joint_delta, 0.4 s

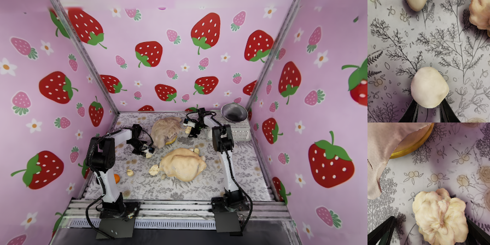R joints 10 144 116 -47 -32 -60, 512 -127 15, 15 55 -82, 96 -27 -1, 91. L joints -8 115 75 -53 15 105, 334 207 20, -10 -26 -96, -92 40 -1, 27. Camera -133 -60 899, 64 -1 -77, -4 -100 -2

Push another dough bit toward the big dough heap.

R509436424473470407501 L435467452521576484501
